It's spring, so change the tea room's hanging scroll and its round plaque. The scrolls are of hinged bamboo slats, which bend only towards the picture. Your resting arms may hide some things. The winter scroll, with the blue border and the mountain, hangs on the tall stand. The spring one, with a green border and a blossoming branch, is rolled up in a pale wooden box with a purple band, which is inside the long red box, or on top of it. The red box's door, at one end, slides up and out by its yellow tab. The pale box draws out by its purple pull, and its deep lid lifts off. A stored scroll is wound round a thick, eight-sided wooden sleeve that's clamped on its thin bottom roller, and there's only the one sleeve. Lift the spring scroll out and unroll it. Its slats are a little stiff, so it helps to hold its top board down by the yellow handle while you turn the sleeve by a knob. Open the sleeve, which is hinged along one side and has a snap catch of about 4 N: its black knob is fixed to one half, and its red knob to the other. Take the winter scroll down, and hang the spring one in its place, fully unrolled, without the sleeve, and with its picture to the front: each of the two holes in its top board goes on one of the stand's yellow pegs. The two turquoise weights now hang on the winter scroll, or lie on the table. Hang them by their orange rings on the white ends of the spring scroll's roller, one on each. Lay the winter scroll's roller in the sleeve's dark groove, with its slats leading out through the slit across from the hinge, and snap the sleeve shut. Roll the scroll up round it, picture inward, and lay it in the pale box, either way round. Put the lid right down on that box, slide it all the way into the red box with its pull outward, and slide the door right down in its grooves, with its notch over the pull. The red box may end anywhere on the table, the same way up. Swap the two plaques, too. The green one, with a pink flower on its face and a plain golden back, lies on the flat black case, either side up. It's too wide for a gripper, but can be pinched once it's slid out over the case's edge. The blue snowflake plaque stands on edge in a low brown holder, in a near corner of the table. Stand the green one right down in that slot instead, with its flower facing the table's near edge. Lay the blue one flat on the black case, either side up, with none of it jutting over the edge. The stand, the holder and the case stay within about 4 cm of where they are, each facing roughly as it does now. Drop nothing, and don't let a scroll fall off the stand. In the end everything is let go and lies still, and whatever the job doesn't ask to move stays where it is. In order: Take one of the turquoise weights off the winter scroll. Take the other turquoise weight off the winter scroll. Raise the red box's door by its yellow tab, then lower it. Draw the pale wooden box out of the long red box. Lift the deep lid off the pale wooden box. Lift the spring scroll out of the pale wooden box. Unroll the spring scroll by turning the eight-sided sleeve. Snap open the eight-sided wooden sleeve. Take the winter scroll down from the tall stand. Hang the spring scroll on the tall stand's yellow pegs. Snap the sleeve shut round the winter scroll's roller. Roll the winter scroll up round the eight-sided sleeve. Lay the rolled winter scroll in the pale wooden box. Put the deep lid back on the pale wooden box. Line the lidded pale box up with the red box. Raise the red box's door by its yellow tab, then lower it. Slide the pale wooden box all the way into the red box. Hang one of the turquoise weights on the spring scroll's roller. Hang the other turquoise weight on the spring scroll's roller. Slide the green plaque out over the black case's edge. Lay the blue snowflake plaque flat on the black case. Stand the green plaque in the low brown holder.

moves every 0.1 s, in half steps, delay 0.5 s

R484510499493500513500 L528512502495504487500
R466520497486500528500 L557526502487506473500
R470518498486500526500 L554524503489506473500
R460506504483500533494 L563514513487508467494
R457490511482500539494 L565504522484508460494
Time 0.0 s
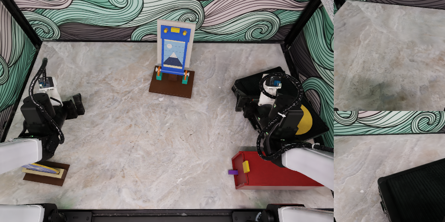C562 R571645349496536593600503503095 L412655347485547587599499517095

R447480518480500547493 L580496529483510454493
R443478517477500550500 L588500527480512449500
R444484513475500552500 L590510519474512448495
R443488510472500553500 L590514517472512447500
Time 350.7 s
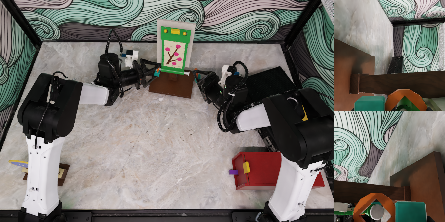C562 R527655371447525581534594494059 L494657379590512542514401497059

L502508490500502490490
L502504492499500494490
L503502495
L503502496
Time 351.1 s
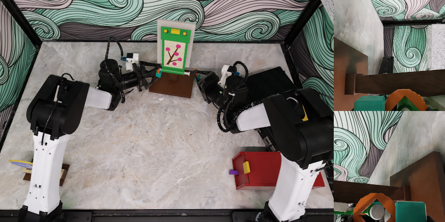C562 R527655371447525581534594494059 L494658379591504542506400498059

L503502496
L503502496
L503502496
L501502496
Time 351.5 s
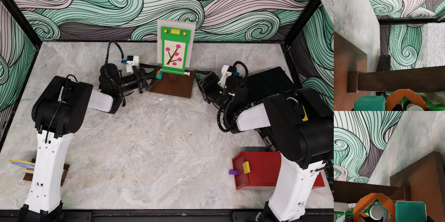C562 R527655371447525581534594494059 L494659378591501541502400498059

hold
L498504498
hold
hold
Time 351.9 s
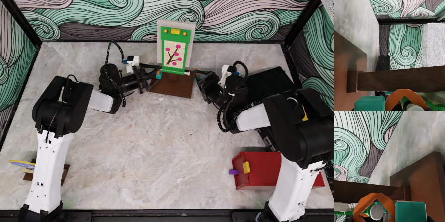C562 R527655371447525581534594494059 L494659378591500541501400498059

hold
hold
hold
L500500502498500500515
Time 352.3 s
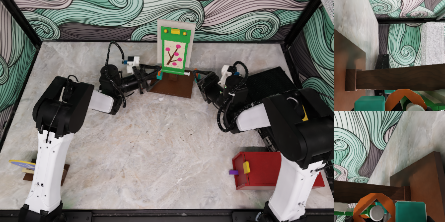C562 R527655371447525581534594494059 L495659377591500541501400498059

L500500502498500500515
L500500502498500500514
L500508500
L500508500
L500508500
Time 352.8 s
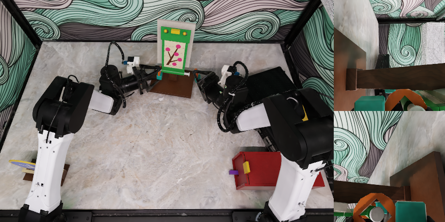C562 R527655371447525581534594494059 L495659377591500541501400498059

L484526490492500511500
L467544481487500522500
L453546472483500533500
L445544468480500539500
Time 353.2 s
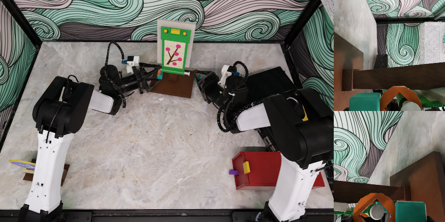C562 R527655371447525581534594494059 L495658377591499541500400497072

L456536476481502531500
L458528477483502531500
L462520476483502531500
L462518476484502529500
L460498486483500531500
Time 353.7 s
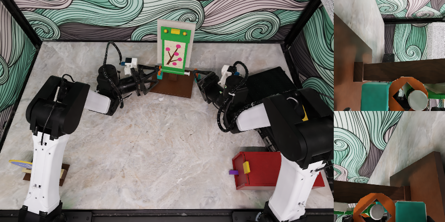C562 R527655371447525581534594494059 L492660375590508542509400500072

L458480495482500537500
L464478498486498530500
L473478502494498519500
L481476502502500509500
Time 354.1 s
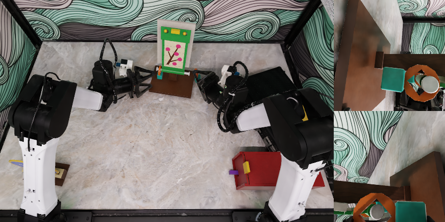C562 R527655371447525581534594494059 L487662372588526540524403508073

L488470508505500503500
L491460514510500500500
L492454519515500499500
L494452519515500497500
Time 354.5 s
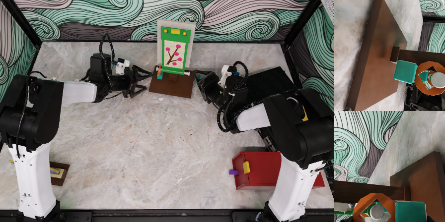C562 R527655371447525581534594494059 L483664370583542536538409518073

L497458516513500497500
L500474508509500498500
L502490502
hold
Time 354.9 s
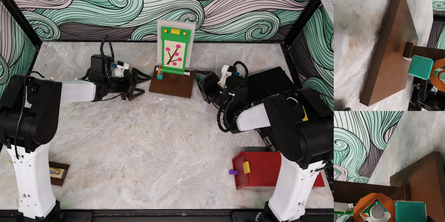C562 R527655371447525581534594494059 L482665369582546534541411521073

hold
hold
L502504498
L500504498
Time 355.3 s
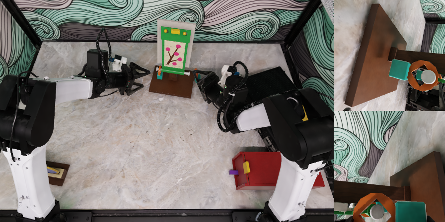C562 R527655371447525581534594494059 L481660371582543537540410516073

L501506496
L501506496
L501506496
L501506496
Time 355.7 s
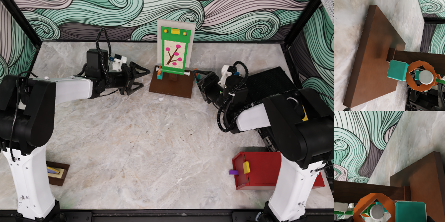C562 R527655371447525581534594494059 L481659371582542538540409515073

L501506496
R498500502504498499490 L479486504500496500500
R493500503507494495490 L459466512502492498500
R493500505509494496490 L454460513502490498500
R493504503507496495490 L446444513502488498500
R495506503 L449436510502488500500
R495510503 L456444505500490500500
R491512504 L452440504500490500500
R485512505 L450436504500488500500
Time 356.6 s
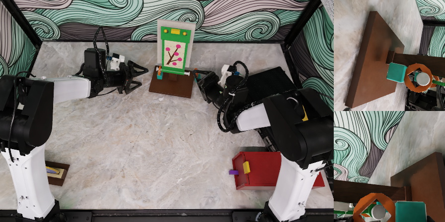C562 R526654371446524581535594496059 L477657373581541541539409515073

R483512505 L453436502500490500500
R479510504 L455424499504490501500
R481512504 L458416497504490501500
R483514505 L460412496504490501500
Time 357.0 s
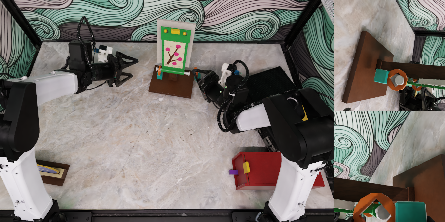C562 R526653371446522581536593499059 L469648375579540547537408514073

R483516505 L458408493506490501500
R483516505 L457410489504490501500
R484518507 L456416485504490501500
R487516505 L457416481504490501500
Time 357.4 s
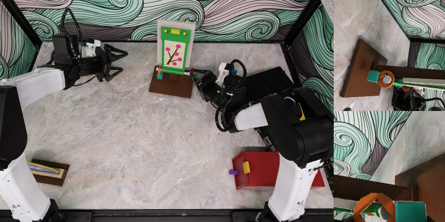C562 R524653371445521580536593500059 L463640375576539551537408515073

R485516501 L458416477504490501500
R486516499494498501490 L461416473502490500500
R486520497493498503490 L461414469504490501500
R486522497495498503490 L462416466504490501500
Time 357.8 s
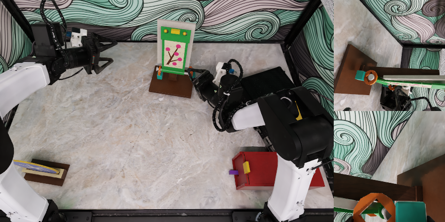C562 R522653372445521581536593501059 L456626374574537556536408513073

R486524497495498505490 L463420464502490500500
R484526497495498505490 L463422462502488500500
R486524497494496507490 L466422458502488500500
R486526497494496507490 L467426454502488500500
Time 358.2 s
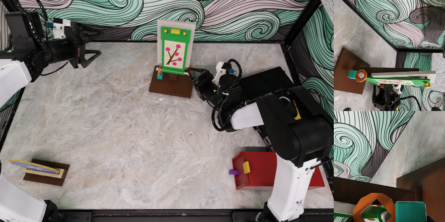C562 R522653373447521582537593500059 L449612371570535562535407512073

R484524497494496507490 L467426452502488500500
R484520497492496507490 L468426448502488500500
R484516497492496507490 L470432449502488500500
R482512498493496513490 L471434443502488500500
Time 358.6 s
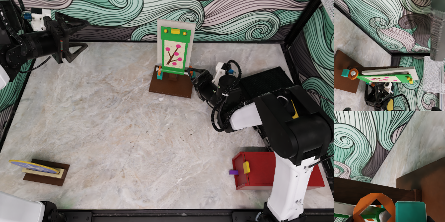C562 R522653373446519582535594501059 L443600365567533567535407510073

R478508497496496520490 L474436439500488500500
R476504499497496526490 L474438437500488500500
R476502499498496528490 L479440434500488500500
R474500499500496531490 L480444430500486500500
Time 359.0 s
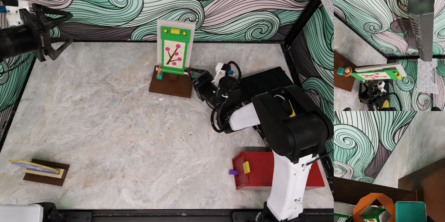C562 R521653373446517582533594502059 L438588357563530571535407508073

R474500499502496531490 L483452433500488500500
R476498497501496525490 L487468454498490500500
R478506497500494520490 L489474463496490499500
R480512498499494516490 L490480471494492499500
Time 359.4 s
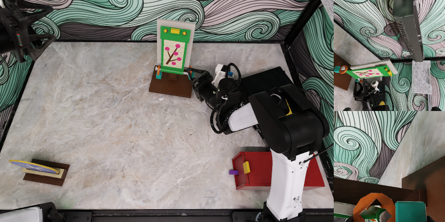C562 R521654373445513582525597502059 L434577348559528576535407507073

R480516498501494516490 L488478471496490499500
R482520496499496514490 L490476471498490500500
R482522496498496512490 L493478474498492500500
R485522495496496509490 L492482480498492500500
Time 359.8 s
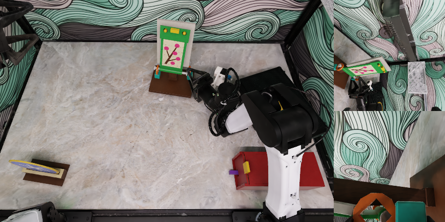C562 R520654373444505583514599503059 L433570338556526579536407505073

R491516496496498509490 L489486485498492500500
R495516497496498507490 L490488488496492499500
R495518497496498507490 L491486486498492500500
R495520497496498507490 L491484486498492500500
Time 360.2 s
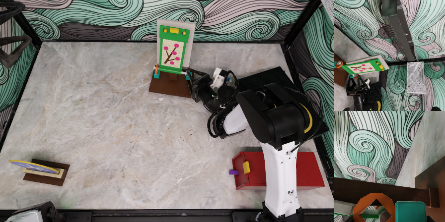C562 R519655373443500582508600505059 L432567334555526580536407506073

R495520497497498505490 L492488490498492500500
R495516497497498505490 L493492494498494500500
R492512498 L492496498498494500500
R494512499 L492498500496494499500
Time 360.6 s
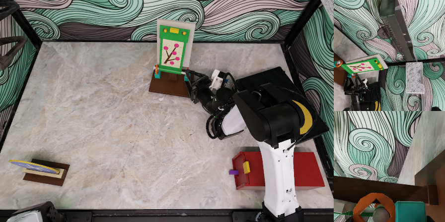C562 R518656373443498582505600506059 L432565332554526580536407506073

R495514497 L492498500496494499500
R495514497 L492496500498494500500
R496508497 L493498503
R498504498 L495500503
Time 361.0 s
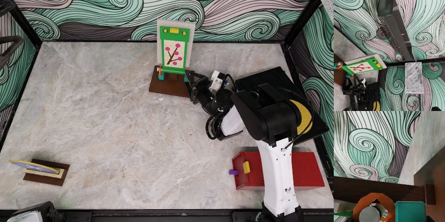C562 R518657373443498582504600506059 L432564331553525581536407506073

hold
hold
hold
hold
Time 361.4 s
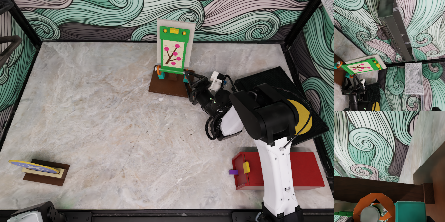C562 R517658373442498581503600505059 L431563330552526582536407507073

hold
hold
hold
hold
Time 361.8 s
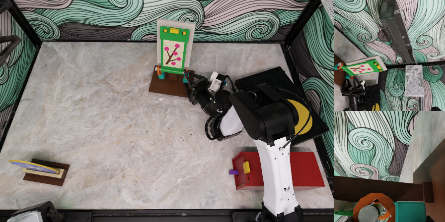C562 R517658373442498581502600505059 L431563330551526582536407508073

hold
hold
hold
hold
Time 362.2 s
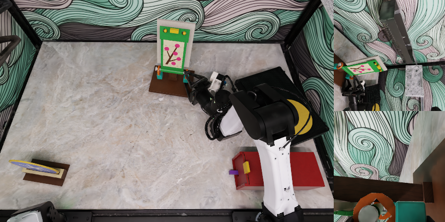C562 R517658373442498581502600505059 L431563330551526582536407508073

hold
hold
hold
hold
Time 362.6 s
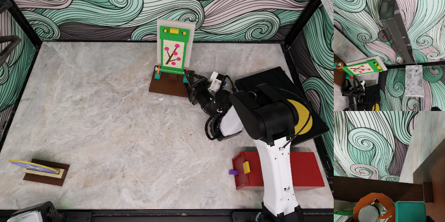C562 R517658373442498581502600505059 L431563330551526582536407508073

hold
hold
hold
hold
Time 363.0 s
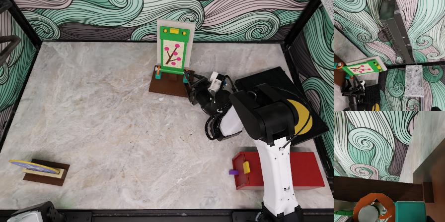C562 R517658373442498581502600505059 L431563330551526582536407508073

hold
hold
hold
hold
